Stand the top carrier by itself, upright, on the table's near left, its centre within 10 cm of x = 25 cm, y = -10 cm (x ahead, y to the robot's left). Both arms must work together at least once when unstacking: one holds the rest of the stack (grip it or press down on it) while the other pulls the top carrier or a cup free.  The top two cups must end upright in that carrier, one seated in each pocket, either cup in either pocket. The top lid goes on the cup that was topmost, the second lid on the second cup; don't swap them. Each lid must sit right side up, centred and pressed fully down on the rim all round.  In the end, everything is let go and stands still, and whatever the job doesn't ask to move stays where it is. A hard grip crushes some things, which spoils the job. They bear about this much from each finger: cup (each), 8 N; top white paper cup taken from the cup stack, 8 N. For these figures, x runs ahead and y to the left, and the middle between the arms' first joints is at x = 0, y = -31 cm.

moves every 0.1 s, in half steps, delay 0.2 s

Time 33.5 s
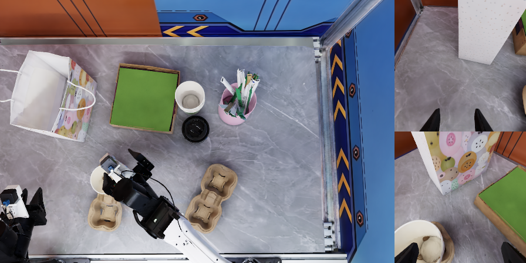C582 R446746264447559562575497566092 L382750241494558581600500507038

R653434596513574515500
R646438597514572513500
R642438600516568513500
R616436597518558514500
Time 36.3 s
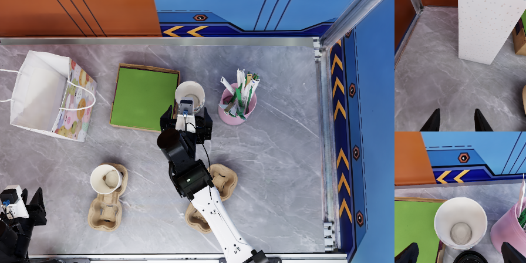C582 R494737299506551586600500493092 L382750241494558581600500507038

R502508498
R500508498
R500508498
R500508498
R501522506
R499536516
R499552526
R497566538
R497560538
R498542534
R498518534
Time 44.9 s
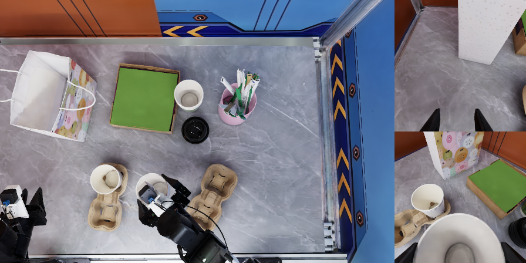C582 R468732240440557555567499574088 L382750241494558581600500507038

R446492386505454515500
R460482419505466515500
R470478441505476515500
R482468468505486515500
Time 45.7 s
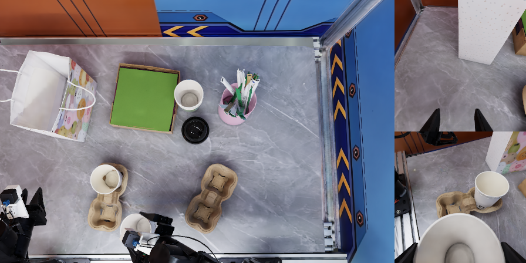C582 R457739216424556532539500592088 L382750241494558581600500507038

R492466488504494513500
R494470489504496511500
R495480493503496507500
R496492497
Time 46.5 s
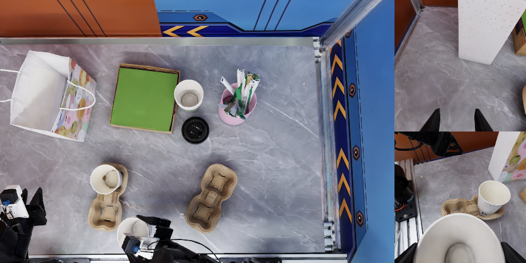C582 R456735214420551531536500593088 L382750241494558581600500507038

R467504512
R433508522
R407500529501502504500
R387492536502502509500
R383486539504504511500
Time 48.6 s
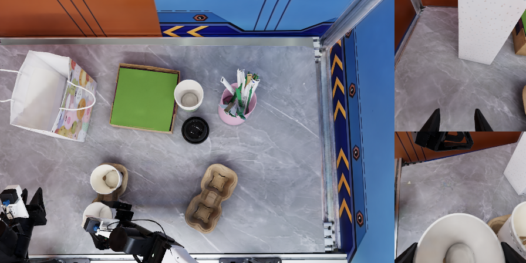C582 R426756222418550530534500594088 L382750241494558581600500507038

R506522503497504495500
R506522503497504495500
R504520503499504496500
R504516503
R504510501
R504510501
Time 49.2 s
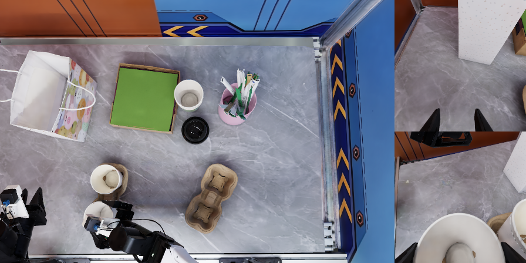C582 R426757223419550530535500594088 L382750241494558581600500507038

R504510501
R504510501
R504510501
R504510501
R504510501
R504510501
R504510499
R504510499
R504508499
R504508499
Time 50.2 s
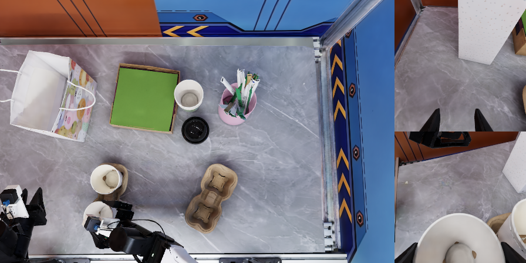C582 R426757223419550531536500593088 L382750241494558581600500507038

R504508501
R504508499
R504508501
R504508499
R504508499
R502502500498500498505
R500496502500500500505
R498478502
R489438504502498509500
R478392506505498517500
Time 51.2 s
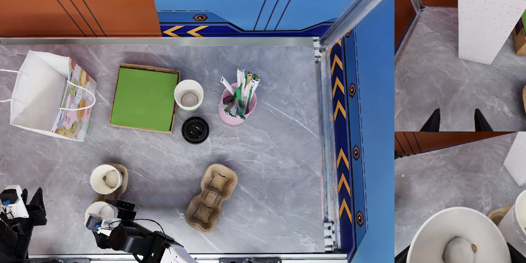C582 R428762223422555531536500593092 L382750241494558581600500507038

R472354507508498522500
R480336521509502526500
R498338532509506526500
R538370556506518522500
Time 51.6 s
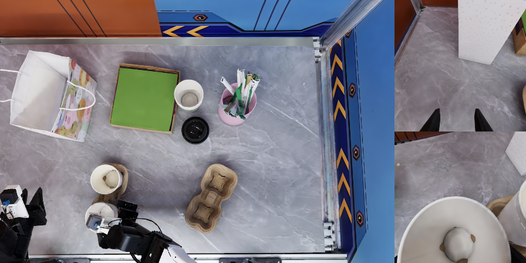C582 R430761222426561530537499593092 L382750241494558581600500507038

R572400581503528517500
R601418603501538515500
R614430605500540512500
R619442602500542510500
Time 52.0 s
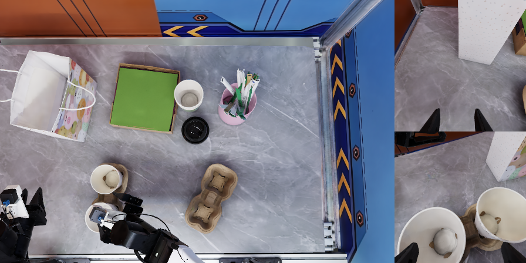C582 R440750233431560539549499587092 L382750241494558581600500507038

R615448601502540511500
R615458599502540511488
R613466601504540511488
R611474601506538511493
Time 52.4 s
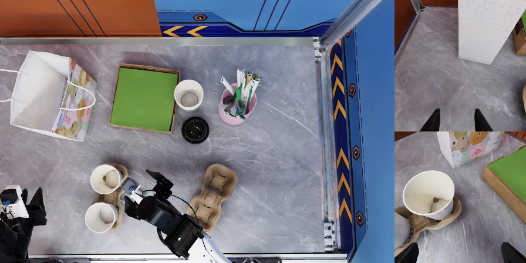C582 R462751250445565552569500573087 L382750241494558581600500507038

R607478600508536512500
R603480601510536512500
R596486604510534510500
R580488595512528510500
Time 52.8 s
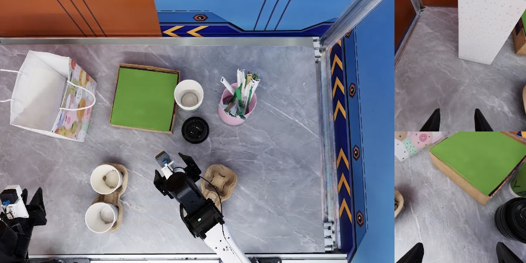C582 R481756263460569560583500556081 L382750241494558581600500507038

R565482588515524509500
R537464572518514512500
R520452565522508512500
R500438553524502513500
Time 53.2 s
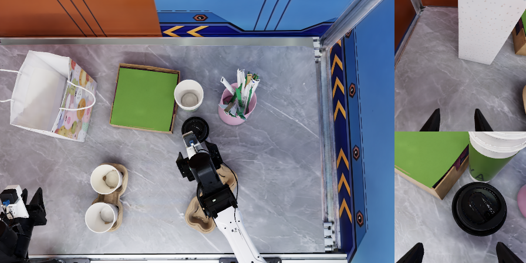C582 R498764274474574562592499539081 L382750241494558581600500507038

R487430546526500513500
R480426543526498513500
R480426541526496513500
R480428541526496513500
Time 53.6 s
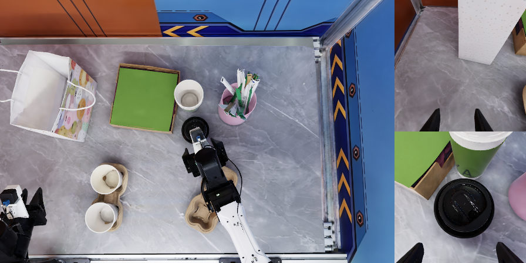C582 R502767276477575562593499536081 L382750241494558581600500507038

R480428541526496513500
R481432537524498513500
R486444530520498510500
R493462517513498507500
R497476506507498505500
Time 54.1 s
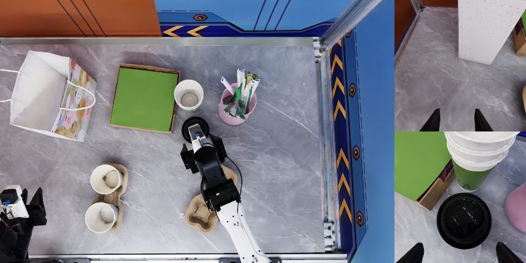C582 R500761281474568568593499536081 L382750241494558581600500507038

R498486500
R498492498
hold
R500504498
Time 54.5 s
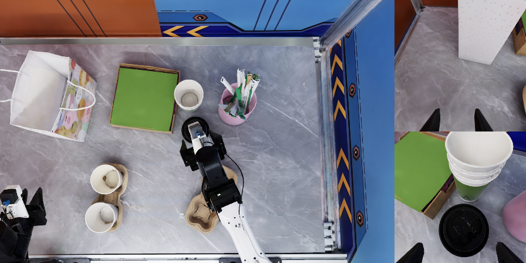C582 R499758282472565570593500537081 L382750241494558581600500507038

R500506498
R500506498
R500506498
R500506498
R500504498
R500506498
R500504498
R500504498
R500504498
R500504498
R500504498
R500514508
R498520520
R495534536
R492542551
R493536548
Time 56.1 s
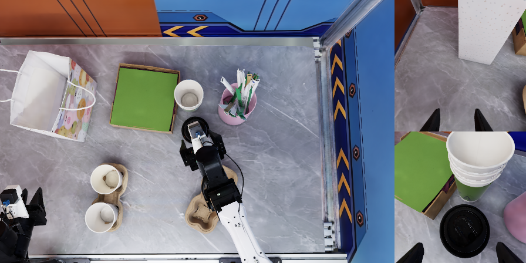C582 R499759282472566570593500537081 L382750241494558581600500507038

R493526539
R493516527506498501500
R494512523506498501500
R494516519506498501500
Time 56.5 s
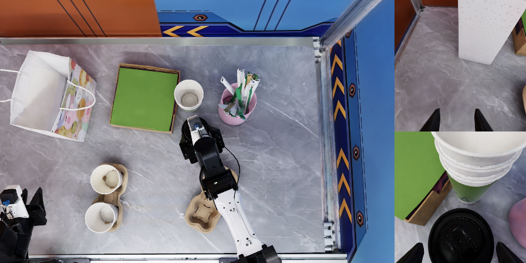C582 R499766287473568568593500536081 L382750241494558581600500507038

R495520515
R495516513
R499514508
R499512506
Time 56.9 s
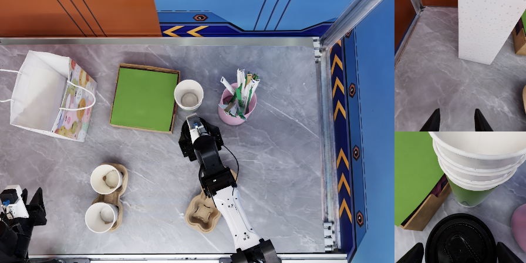C582 R498768289473567569593500536081 L382750241494558581600500507038

R499512504
R502514502
R500514502
R502514500
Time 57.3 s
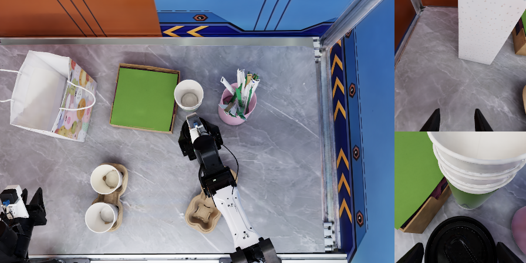C582 R498767290473566570593500537081 L382750241494558581600500507038

R502512498
R502508498
R503506496
R501508496
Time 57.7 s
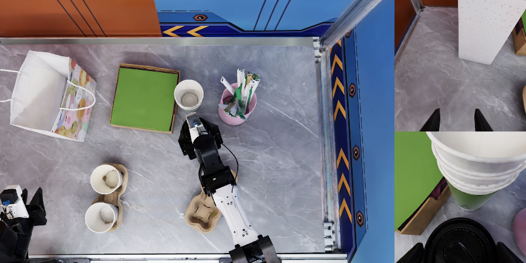C582 R498768290472565570593500537081 L382750241494558581600500507038

R501508496
R501506496
hold
hold
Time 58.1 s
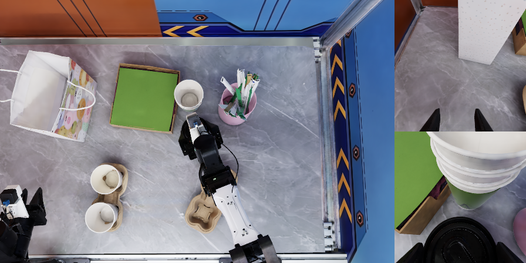C582 R498769290472566570593500537081 L382750241494558581600500507038

hold
R500498500500500500483
R500498500500500500483
R500498500500502500492
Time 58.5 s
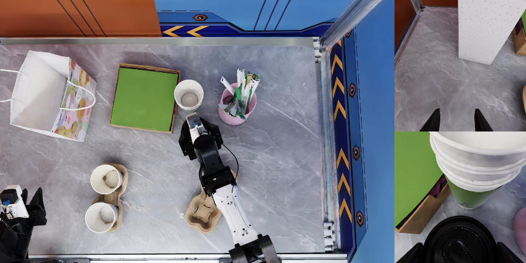C582 R498769290472566570593500537072 L382750241494558581600500507038

R500498500500500500495
R500488502500500500495
R500476502
R500460500500502500506
R500442498
R504414489
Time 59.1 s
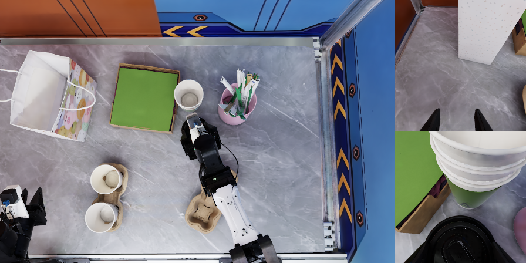C582 R498769290472566570593500537068 L382750241494558581600500507038

R507388483
R505388485506500503500
R504404489
R503442493
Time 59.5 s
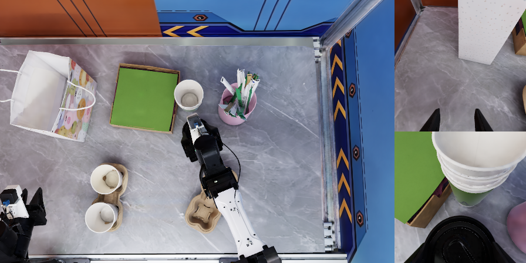C582 R499761288473567569593500537068 L382750241494558581600500507038

R503470493
R503478496
R500472500
R500468502
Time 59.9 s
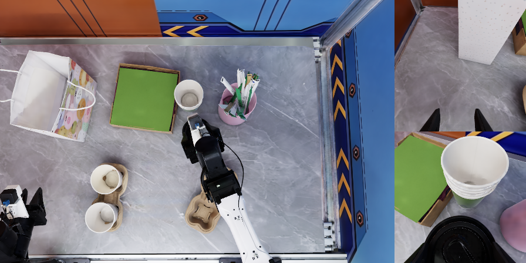C582 R499756286473567569593500537068 L382750241494558581600500507038

R499466504506500503500
R499466506506500503500
R499470506507500503500
R499482504
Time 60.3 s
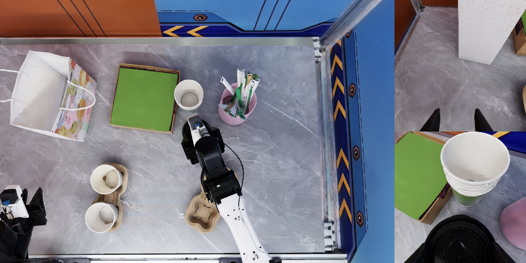C582 R499754286473568568593500537068 L382750241494558581600500507038

R500496500
hold
R500504502
hold
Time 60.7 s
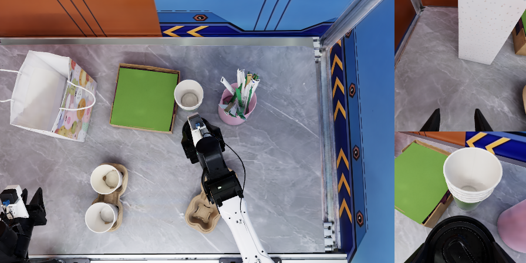C582 R499751287472566570593500537068 L382750241494558581600500507038

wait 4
R500504500
R500504500
R500506498
R500506498
R500506498
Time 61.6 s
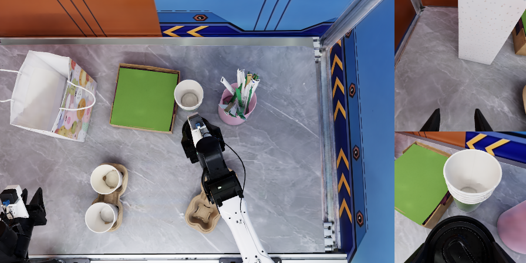C582 R499751287472565570593500537068 L382750241494558581600500507038

R500506498
R500506498
R500506498
R486502487498496500500
R472496478498492500500
R434484451498480500500
R402470424498470500500
R372460400498460500500
R366452391498458500500
R368458391498458500500
R367462395500458500500
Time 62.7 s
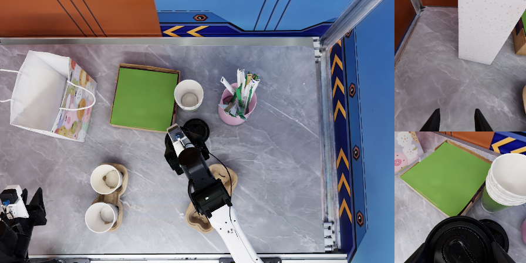C582 R483748276461566565586500552068 L382750241494558581600500507038

R369468398500458500500
R368474400500458500500
R382484412500462500500
R396498425498468498500
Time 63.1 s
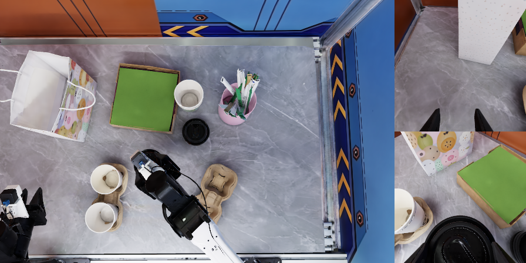C582 R461745259446566553570500571068 L382750241494558581600500507038

R427508445498476498500
R448502462498482498500
R469494480500490498500
R480488490502494500500
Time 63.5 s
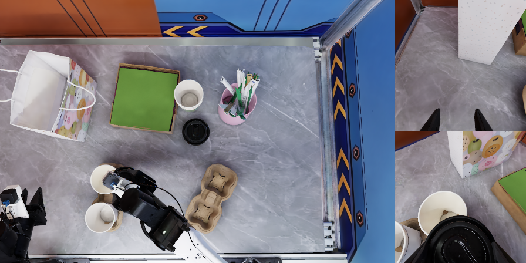C582 R446745248438566543558501582068 L382750241494558581600500507038

R487488493
R489494494
R489492494
R489492494
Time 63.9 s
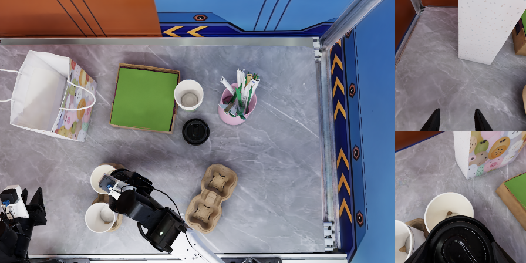C582 R444745247437566542556501583068 L382750241494558581600500507038

R491494494
R495498495
R501504496
R502504498
hold
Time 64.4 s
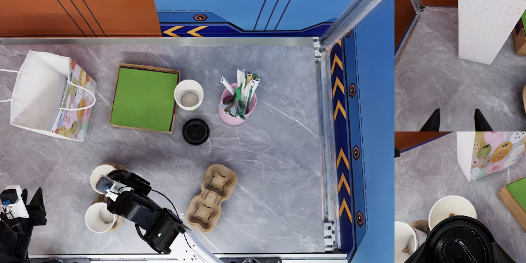C582 R443743246437565541555500584068 L382750241494558581600500507038

hold
hold
hold
R487502506
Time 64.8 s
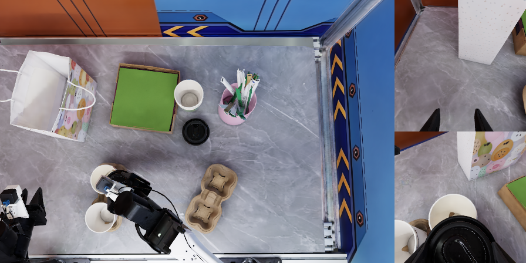C582 R443744246437566541555500584068 L382750241494558581600500507038

R473502511
R450504519
R437504523
R443506522
R456510518
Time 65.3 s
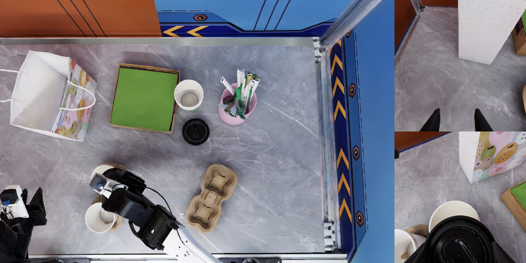C582 R437745248437566540554500584068 L382750241494558581600500507038

R479516512
R494518509
R500512508500506502500
R500506508502506502500
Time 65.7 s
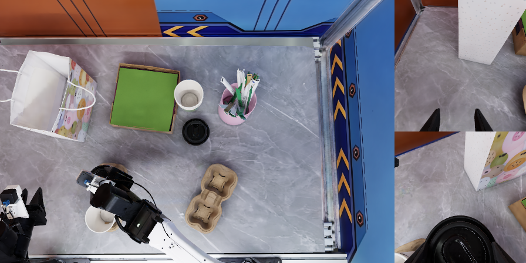C582 R430747249436567539552500585068 L382750241494558581600500507038

R501508506
R503508507
R503508505
R503510505
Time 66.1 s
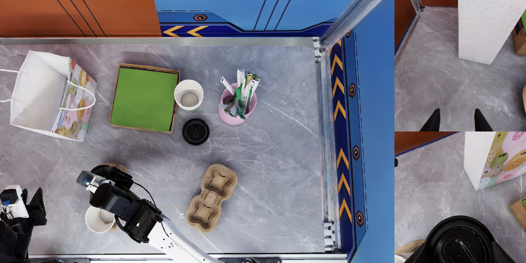C582 R430747250436566539552500585068 L382750241494558581600500507038

R503510505
R504512501
R502508500
R502504500
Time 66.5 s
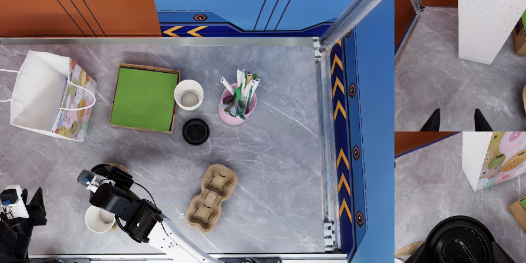C582 R430747250436566541554500584068 L382750241494558581600500507038

hold
R500508498
R500514498
R502520498
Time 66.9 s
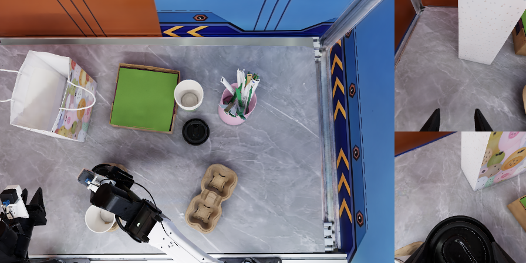C582 R430748250437566541554500584068 L382750241494558581600500507038

R500520498
R500520500
R500520500498500500500
R502522498496500497500
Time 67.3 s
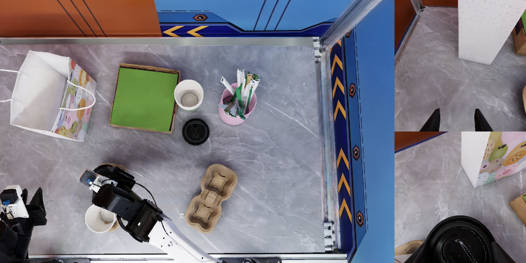C582 R430751250437566541554500584068 L382750241494558581600500507038

R505528495495500493500
R509534494494498491500
R512538492494498489500
R512538492492498488500
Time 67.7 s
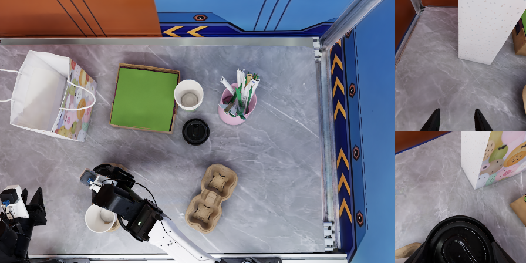C582 R430752250436565541555500584068 L382750241494558581600500507038

R512538492492498488500
R512536492492498488500
R512534492494498489500
R512528492494498491500
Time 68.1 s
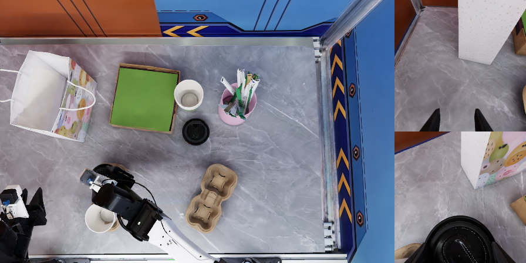C582 R430753251437565541555500584068 L382750241494558581600500507038

R512528492494498491500
R512528492494498491500
R512526492494500491500
R507512497497500495514
R500498502500500500512
R498476502502500502507
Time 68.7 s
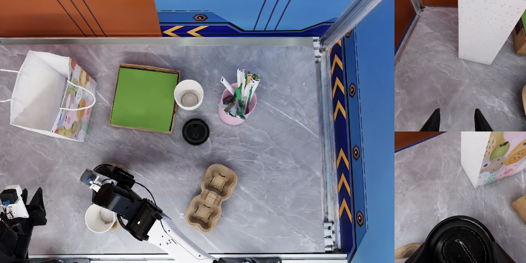C582 R430753250437566541555500584070 L382750241494558581600500507038

R501462504
R499434506
R499406508
R511396518505506505500
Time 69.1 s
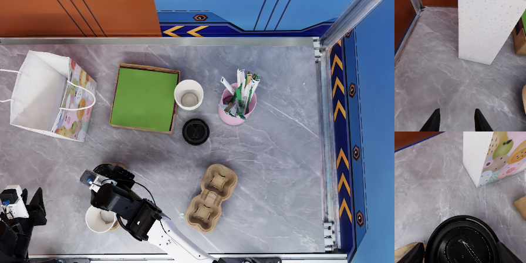C582 R430753250437567539554501584079 L382750241494558581600500507038

R523392529508510510500
R567410541508520510500
R605412559510530512500
R636410575515538515500
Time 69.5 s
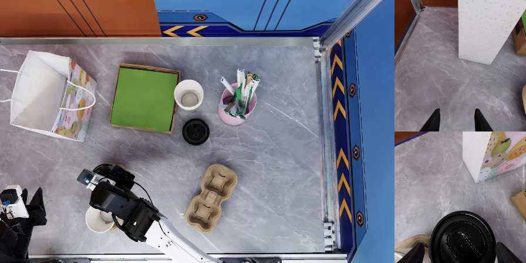C582 R432750249442573537555501584079 L382750241494558581600500507038

R648418579515542515500
R642442576515542515500
R637460573516542513500
R631482570518540514500
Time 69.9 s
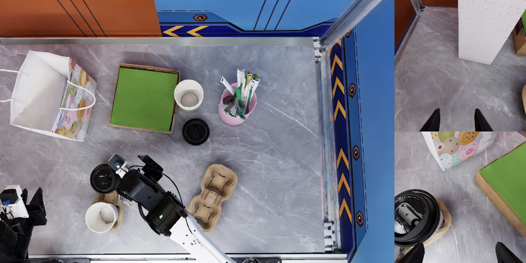C582 R455748259451574546569500572079 L382750241494558581600500507038

R624488575523538517500
R617492579527536519500
R608490584531536520500
R587476580533530520500
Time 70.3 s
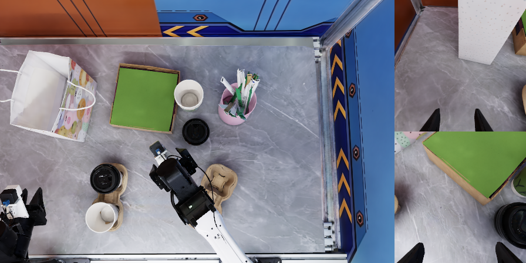C582 R480758266465578553583499556079 L382750241494558581600500507038

R569466576535524519500
R542452569535516517500
R527448560534512515500
R507444550530506514500
